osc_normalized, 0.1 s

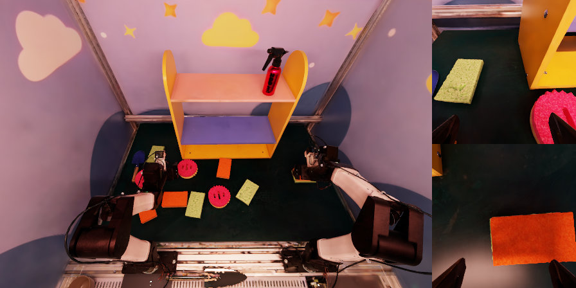R 343 -376 79, 45 -4 -89, -9 -100 0, 93. L 394 301 84, 90 0 -43, -1 -100 -2, 98. Camera -54 62 799, 63 -1 -78, -1 -100 1

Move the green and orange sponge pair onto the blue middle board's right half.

[-0.003, 0.014, -0.007, -0.004, -0.022, -0.106, -0.91, 0.000, 0.000, 0.000, 0.000, 0.000, 0.000, -1.00]
